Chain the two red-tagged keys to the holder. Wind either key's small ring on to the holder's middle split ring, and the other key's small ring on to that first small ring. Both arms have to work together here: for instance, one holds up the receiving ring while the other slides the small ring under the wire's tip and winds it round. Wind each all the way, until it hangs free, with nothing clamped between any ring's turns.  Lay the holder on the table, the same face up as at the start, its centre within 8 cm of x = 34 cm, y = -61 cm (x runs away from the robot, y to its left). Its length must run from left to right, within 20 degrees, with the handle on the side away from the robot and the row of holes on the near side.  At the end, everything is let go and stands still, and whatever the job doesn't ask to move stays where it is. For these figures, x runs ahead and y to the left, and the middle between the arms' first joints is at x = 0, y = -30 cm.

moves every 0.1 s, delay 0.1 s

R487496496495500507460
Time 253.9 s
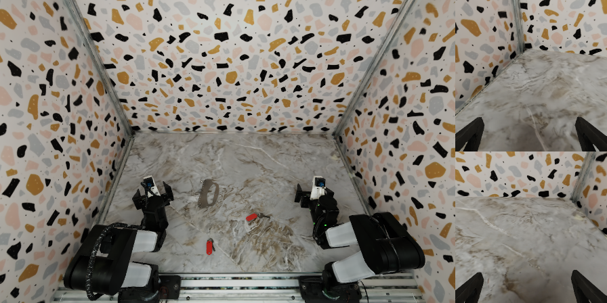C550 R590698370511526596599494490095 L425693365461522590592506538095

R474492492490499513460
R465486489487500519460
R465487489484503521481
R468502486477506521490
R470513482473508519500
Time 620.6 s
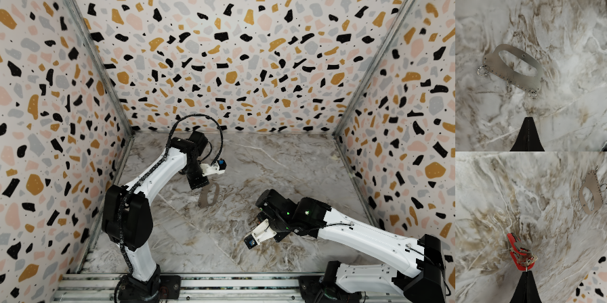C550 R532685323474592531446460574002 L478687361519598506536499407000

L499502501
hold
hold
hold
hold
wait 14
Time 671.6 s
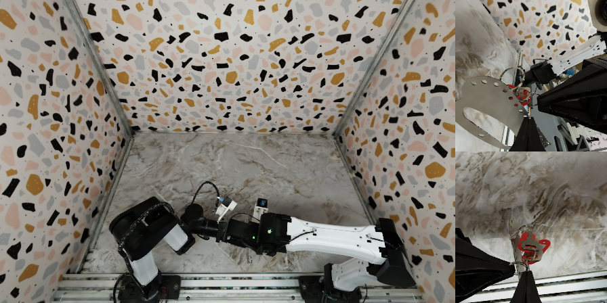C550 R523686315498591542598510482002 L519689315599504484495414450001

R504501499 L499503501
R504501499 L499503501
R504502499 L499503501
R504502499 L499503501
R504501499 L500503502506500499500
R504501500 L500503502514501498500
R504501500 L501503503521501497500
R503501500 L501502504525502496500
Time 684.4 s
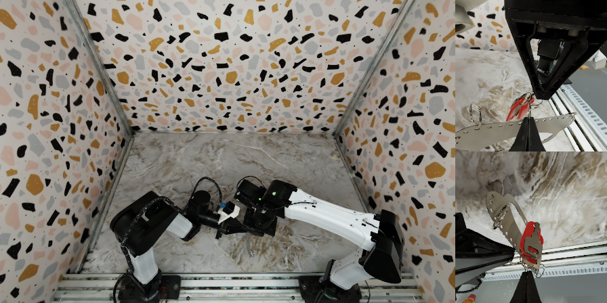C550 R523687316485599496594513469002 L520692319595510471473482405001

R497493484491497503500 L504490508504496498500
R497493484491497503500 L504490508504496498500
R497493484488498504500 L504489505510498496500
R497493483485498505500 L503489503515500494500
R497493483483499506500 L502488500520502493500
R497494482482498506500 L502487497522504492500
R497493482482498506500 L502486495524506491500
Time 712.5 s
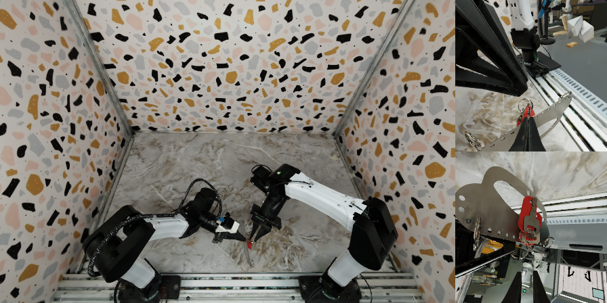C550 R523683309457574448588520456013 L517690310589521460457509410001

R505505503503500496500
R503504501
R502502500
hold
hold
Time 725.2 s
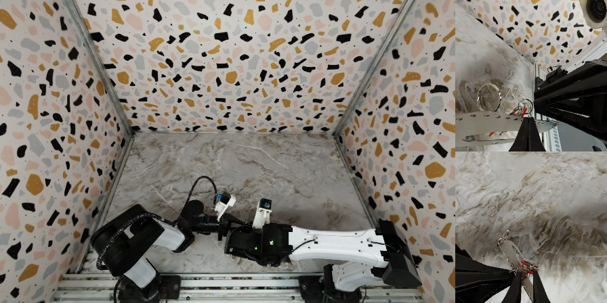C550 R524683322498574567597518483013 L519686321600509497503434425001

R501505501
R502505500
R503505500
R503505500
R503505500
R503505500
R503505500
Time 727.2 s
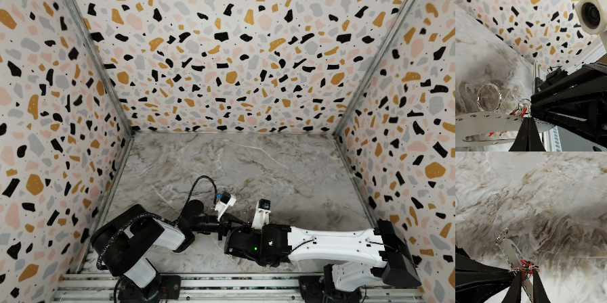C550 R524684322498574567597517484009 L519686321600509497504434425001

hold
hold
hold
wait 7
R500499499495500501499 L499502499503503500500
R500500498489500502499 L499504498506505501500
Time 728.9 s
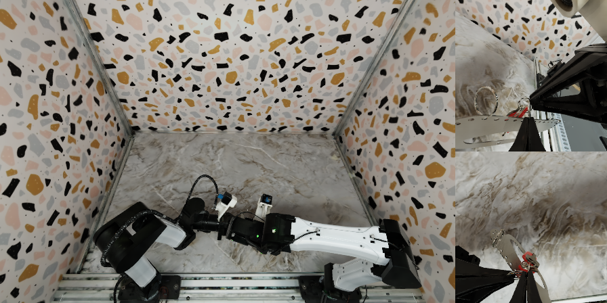C550 R524685322495586550595519477002 L519687321599510491498444417001

R498499488476496504499 L499506491515510499500
R497499487476495504499 L499507491515511499500
R497499486476495505499 L498506491515511499500
R496499487476495505499 L498507492515510499500
R496501486476495505499 L498508492514510499500
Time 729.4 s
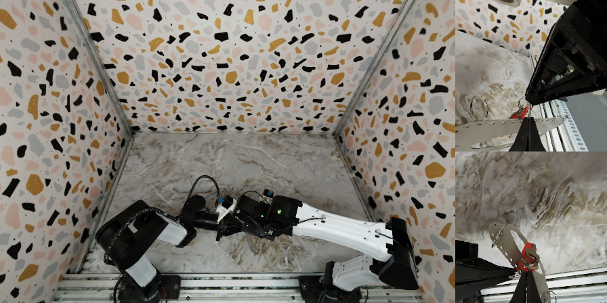C550 R524685320489595528594519471002 L519687319598510483489459409001

R496501486476494505499 L498508492514510499500
R495503486475494505499 L497510492513509500500
R495503486475494506499 L497510493513509500500
R495503486474494507499 L497509493513509499500
R495502485474494508500 L498508493514509498500
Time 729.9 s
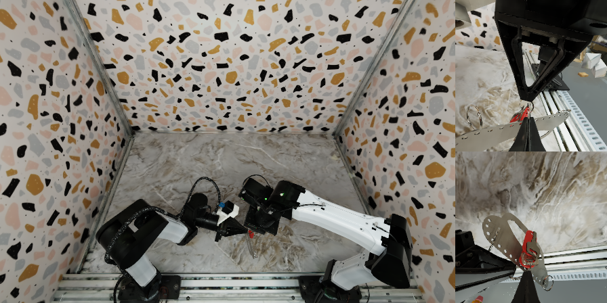C550 R524685318480598500592519466000 L519687317596510474477478405001

R493499483473494510500 L498510495513507499500
R490497482473494511500 L497513496512506500500
R490495482473494512500 L497514496511506500500
R490495482473494513500 L498513496511506500500
R491494482473495514500 L498513496510505500500
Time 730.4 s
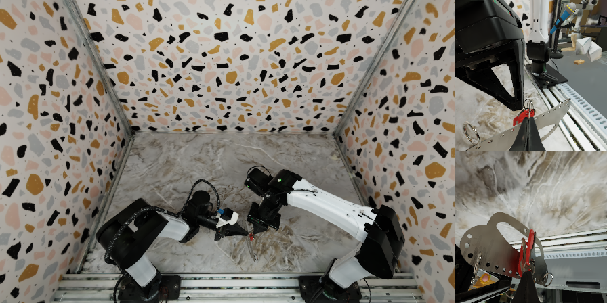C550 R525688316471591470590516460000 L519687314593510465464503407001

R490494482473495515500 L498514496510505500500
R491494482473495515500 L498514494510506500500
R491495481472495515500 L498513494510506500500
R492494480472496515500 L498513494510506500500
R493493482478497512500 L497512496506503501500
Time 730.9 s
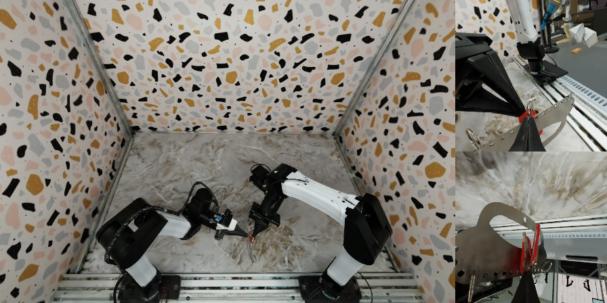C550 R524689314461577449589517458000 L519687313591511460458521411001

R494491484484497509500 L498511498502501503500
R495491485489498506500 L498510499499500504500
R496493488491498504500 L498509499497500504500
R497494489491499503500 L498508498496499504500
R497495490492499502500 L498508498495499505500
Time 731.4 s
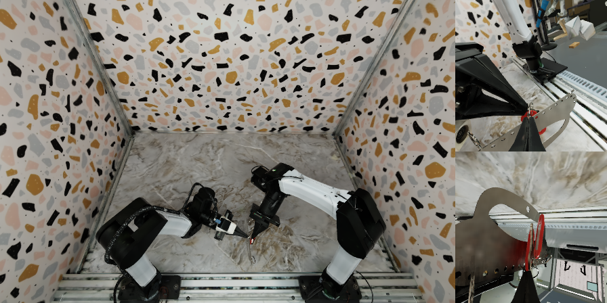C550 R523688312457569441588520458000 L519688312590512458456529415001

R497496491493499501500 L498508499495499504500
R498496493495500501500 L498507500496498504500
R499496496497500501500 L499505501498498503500
R499497498 L499504501498498502500
L500503501
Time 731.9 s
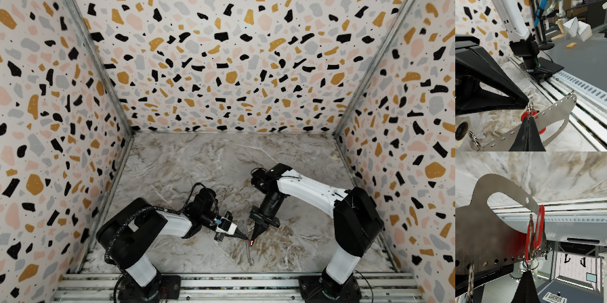C550 R523687310456564437588518457000 L519689311589513457455524414001

hold
R500501502
R500501502
R500501502
R500501502
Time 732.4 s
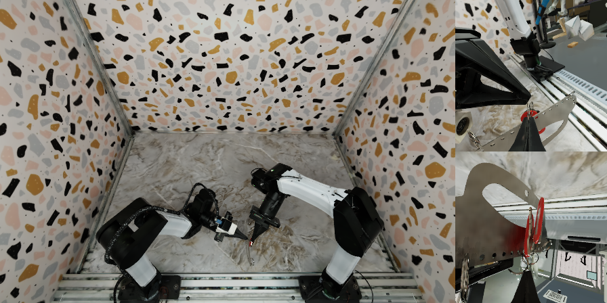C550 R522687309455563436588518456000 L519690312590514458456523413001

R500501502
R500501502
R500501502
R500501502
R500501502
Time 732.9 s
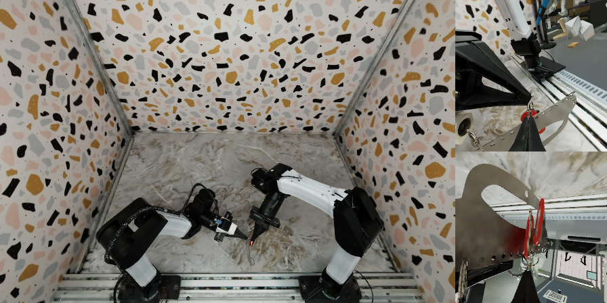C550 R522687310455563437588518456000 L519690312590513458456524413001

hold
hold
hold
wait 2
R503494505500500500514
R507489510500500500514
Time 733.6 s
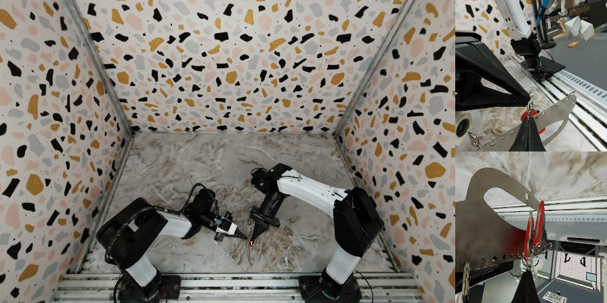C550 R522687310456564437588519457002 L519690312590513458456524413001

R510489515498506498511 L502499505498495502500
R514494517495513494500 L504498510495490503500
R516499516492518491500 L506497515493485504500
R515499515491520490500 L507494520493482503500
R514498514492521489500 L509490523494481503500
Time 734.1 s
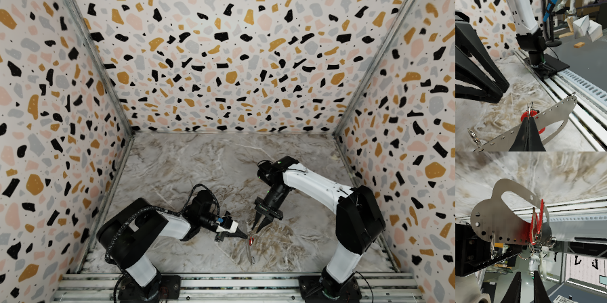C550 R525684317450565442583516446014 L519691314593515465463516408001

R513498514493521488500 L510488523495480502500
R512498513494522488500 L510486523495480502500
R512498514494522488500 L509485523495480501500
R511499514495522487500 L508485525495479501500
R510500514495522486500 L508485525496479501500
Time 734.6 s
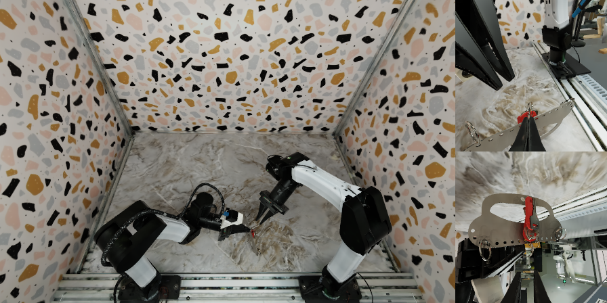C550 R529684324445568451567501426014 L522691320597520484483503402001

R509500514496522485500 L508484525496479502500
R509500514496522485500 L507484525496478502500
R508500514498521486500 L507485525495479502500
R506499514499519487500 L507485524496481501500
R505499513500517489500 L506484523497483501500
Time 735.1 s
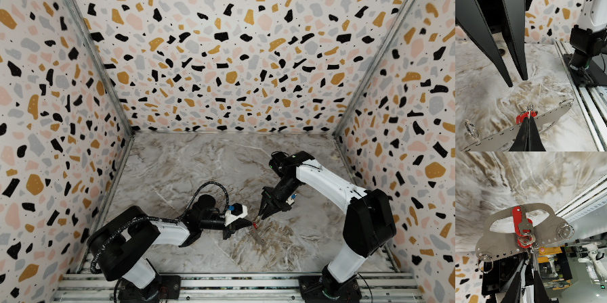C550 R532685329447575460547486413014 L524691325597526503505494400001

R504497510501512492500 L506481520500488499500
R503497509501511493500 L506477519501489498500
R503496509502510493500 L507477519502489497500
R503496510502511492500 L508476518501488498500
R503496509502510492500 L508475517502489497500
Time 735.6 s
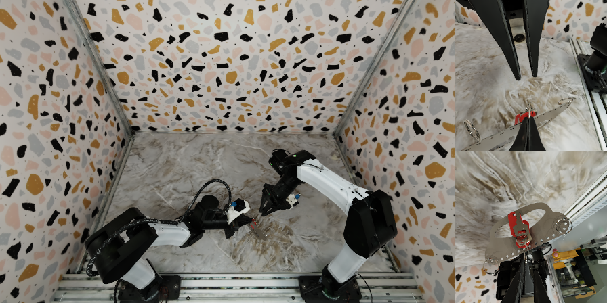C550 R533686332451580466532480407014 L524693329594532514519488403001

R502496507502508495500 L507474516503491496500
R502496504502505497500 L505475514504494496500
R501496502502503499500 L505475511505496495500
R501496501 L506474510506497495500
R500496501 L506473509506497494500
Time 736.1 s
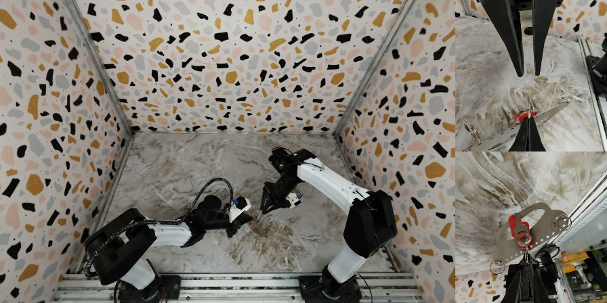C550 R534686334453583469524479405014 L524694331592535519526486404001

R500496500 L506473509506498494500
R500497500 L506475507506498494500
L504483505504499496500
L502492503502499498500
L501496501
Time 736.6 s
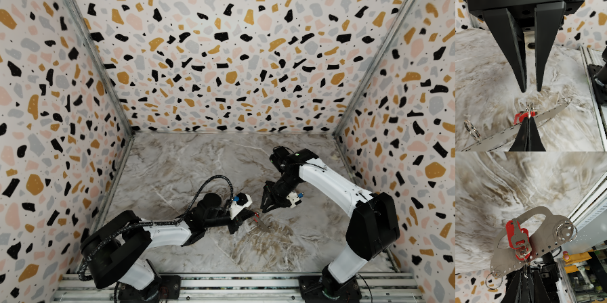C550 R534685335452583472523481405014 L526688333593530523527489404001

L501497501
L501497500
L501497500
L500497500
L500498500
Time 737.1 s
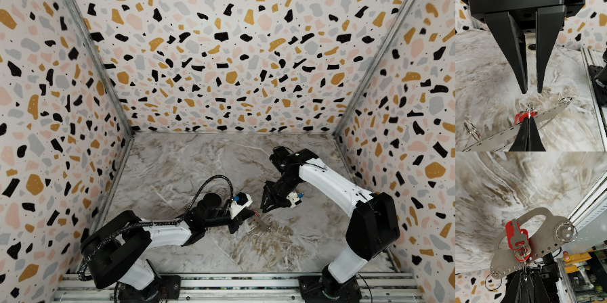C550 R534685335452583472523481405014 L526687333593530523528489405001

hold
hold
hold
hold
R501502499504499506500
R502503499508498512500
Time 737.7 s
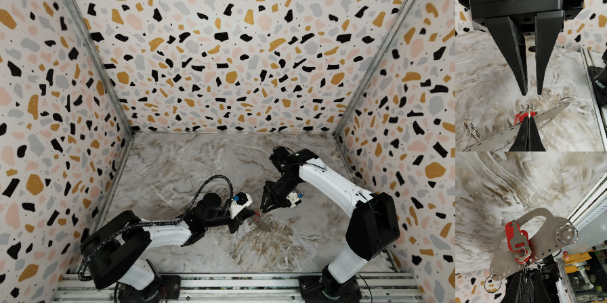C550 R534685335452583472523482405014 L526687333593529523527489404001

R502503499512498518500
R500499502514498522500
R497498507516497524500
R494498508517496525500
R492499508517496526500
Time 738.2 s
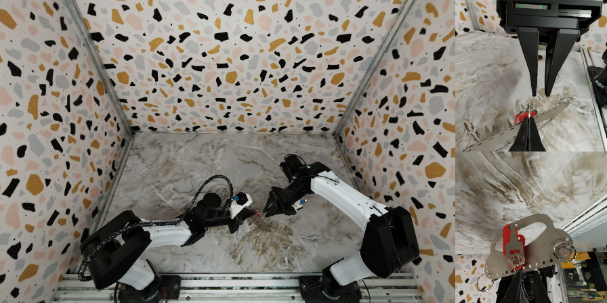C550 R536688332439577481527497404014 L526687333593529523527489404001

R492498508518496527500
R491496509518496527500
R490494510519496527500
R491491510516496521500
R492489509512497515500
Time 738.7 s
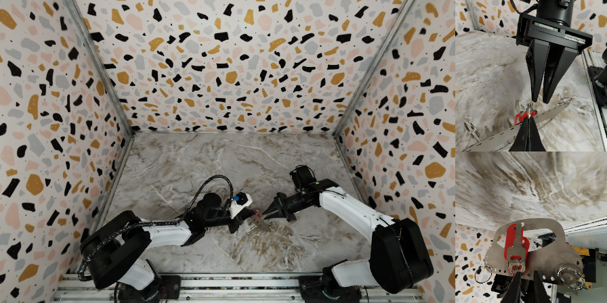C550 R535691332422562490527519405014 L526687333593529523527489404001

R494488509509498511500
R496491506506498508500
R498493504504499506500
R498494503503499505500
R499496502503499504500
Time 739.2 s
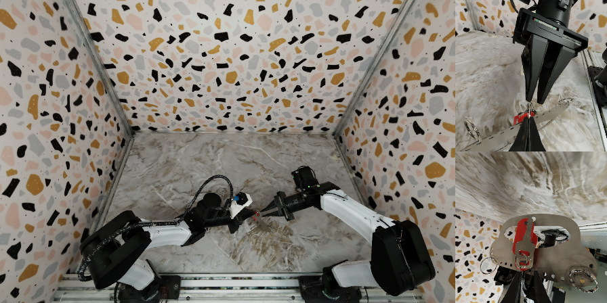C550 R534689334417556493526528407014 L526687333593529523527489404001

R499497501502499503500
hold
hold
hold
hold
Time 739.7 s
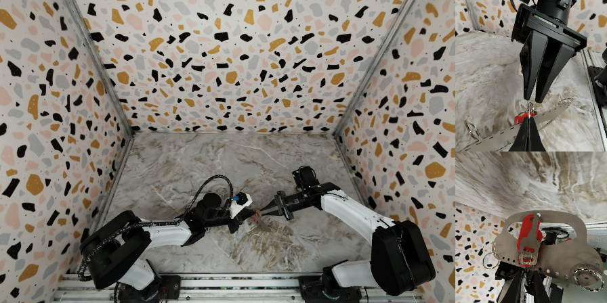C550 R533688334415553494526531408014 L526687333593529523527489404001

hold
R500500501
R499500503
R497501503
R496502503
R495502502
R495503501
R496504501
R497504500
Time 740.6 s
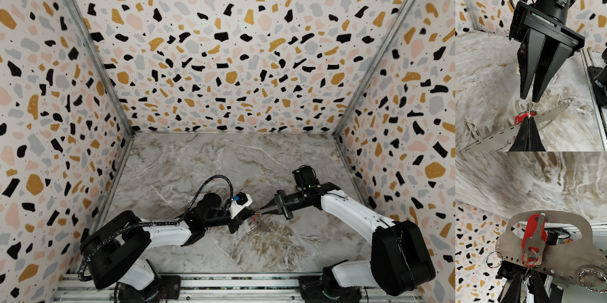C550 R533688335415552495525533409014 L526687333593529523527489404001

R497505499
R498505499497500498500
R498505498497500498500
R499505499498500498500
R499505500
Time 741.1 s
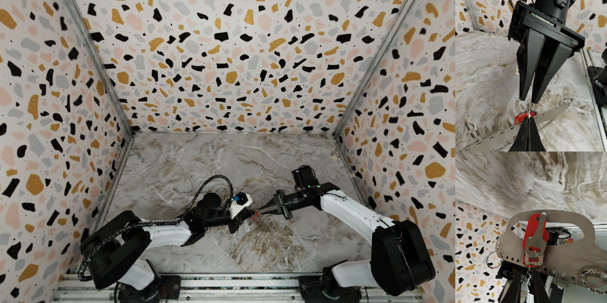C550 R532688335415552495525532409014 L526687333593529523527489404001

R500504501
R501503501
hold
hold
hold
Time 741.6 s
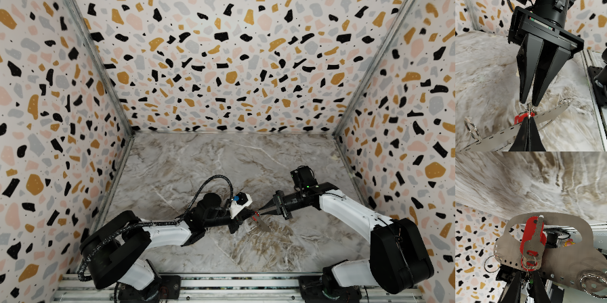C550 R532689335416553494526531408014 L526687333593529523527489404001

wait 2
R499500500
R498501500
R499501500
hold
R499501500500500500486
R499501500500500500486
hold
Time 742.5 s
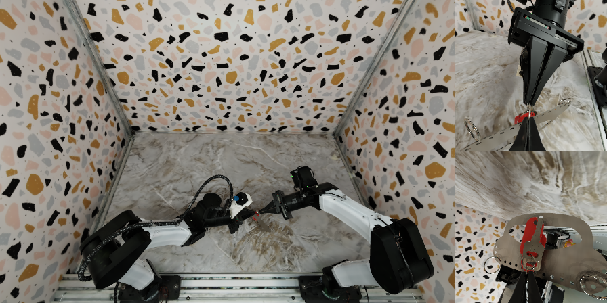C550 R532689335416554494526530408003 L526687333593529523527489404001

hold
hold
hold
hold
hold
hold
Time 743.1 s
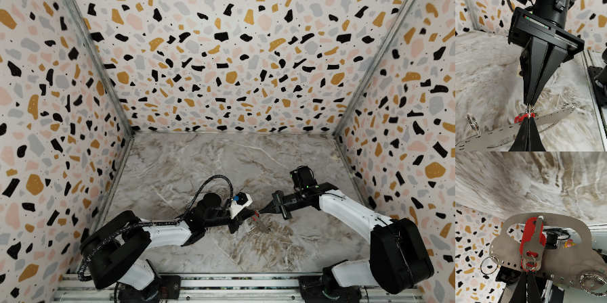C550 R532689335416553494526530408003 L526687333593529523527489404001

hold
hold
hold
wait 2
R497494499499498504499 L496495499501501497500
R493488499497496507499 L492490498502501494500
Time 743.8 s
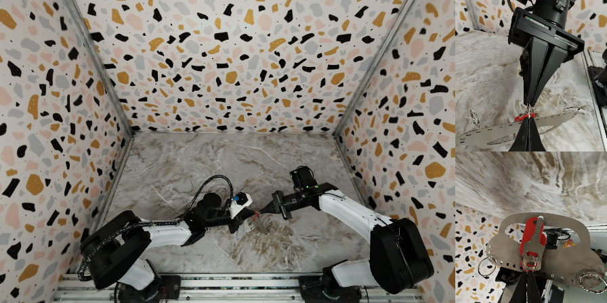C550 R532689335416553494526530408003 L526687333593529523528489404001

R490482498496494511499 L490485495503501491500
R488475498496493513499 L489479495504501489500
R487471499497492514499 L490474496505501487500
R486470498497492515499 L490473496505502487500
R486471497497491515499 L490474495505502487500
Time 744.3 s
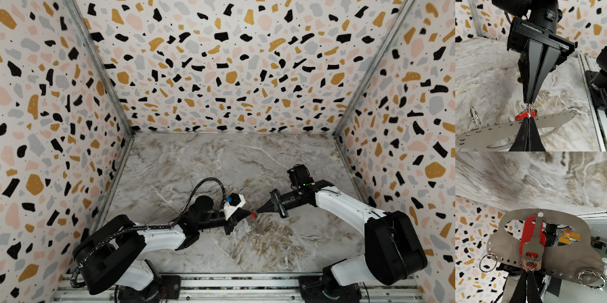C550 R528686334411544486528528408003 L522684332594522525528488405001

R486472496496491515499 L490474493504503487500
R487472497496491516499 L492475494505502487500
R489474497496492516499 L493477494505503486500
R493478498495492516499 L497482495506503486500
R495483499495492516499 L499486496506503486500
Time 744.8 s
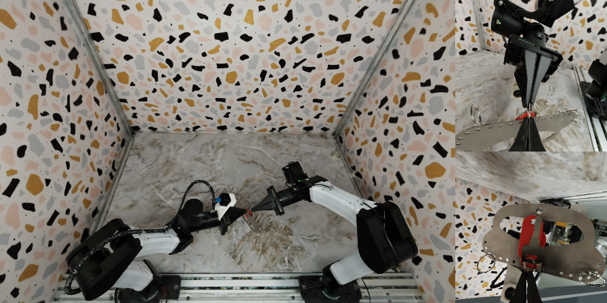C550 R523681333407529475532526409003 L517679331596509526527487405001

R498486500497494512499 L501489497505502489500
R499486499499496509499 L501489496504502492500
R500483498500498507499 L501487497504502494500
R500485499500498506499 L501488499504502495500
R500487499500499504499 L501491499504502496500
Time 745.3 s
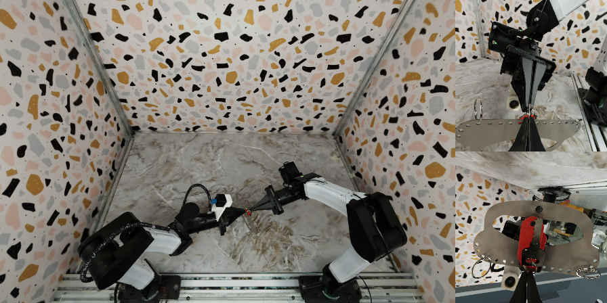C550 R522680333407520469535527410003 L517678331597501526526487404001

R500488500500499504499 L502492499504501497500
R500491500 L502494498503501498500
R500493500 L501496499
R501495500
R501497500
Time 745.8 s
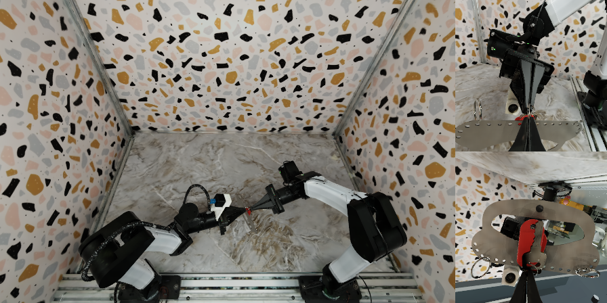C550 R522677333407517468535528411003 L517675331597497525524489404001

hold
L501502501
L501502501
L501502501
L501502501
L501502501
L501502501
L501502501
L500502501
L500502501
L500502501
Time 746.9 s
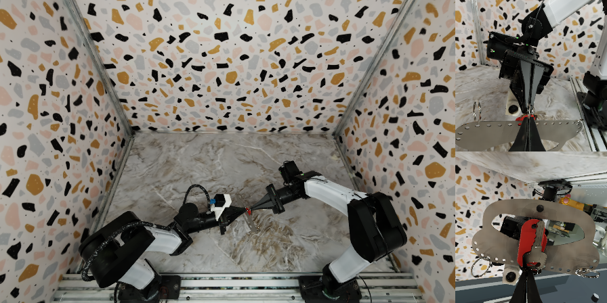C550 R522677333407516468535528411003 L517675331597497524524490403001

L500502501
L500502500
L500502500
L500502500
L500502500
L500502500
R500501500 L500502500
R502501500 L500502500
R502501500500500500514
R501501500499500500511 L500502500
R500501500499500499508
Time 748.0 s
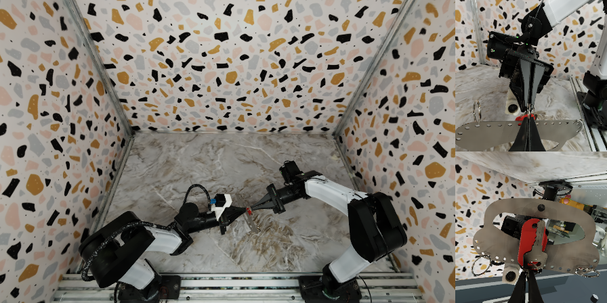C550 R523677333406516469535529411009 L518675331597498524524489403001

R500502499
R500502499
R500502499
R500502499
R500502499
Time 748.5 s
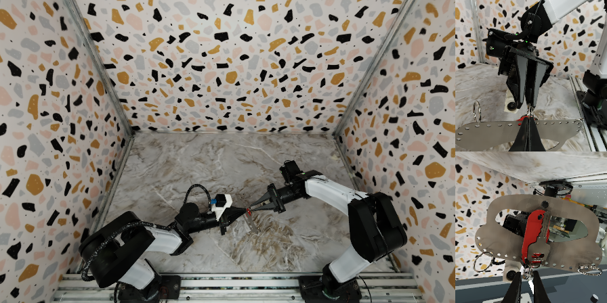C550 R523676333406516469535529411014 L518676331597498524524489404001

R503502501
R507501502
R508500502502502493500
R507499500506505486500
R505498496508506480500
R504496496510508476500
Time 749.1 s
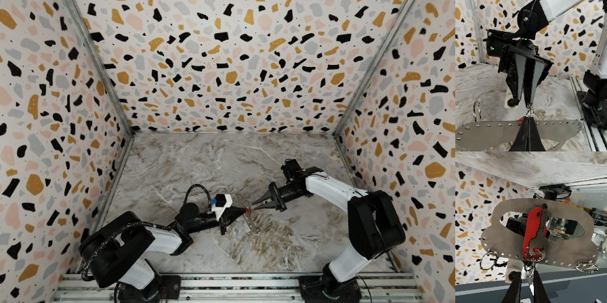C550 R525675335407525472535529411014 L518676331597498524524489404001

R503500497509509474500
R502504498508509473500
R502504501509510473500
R503502502509511473500
R503501502510512473500
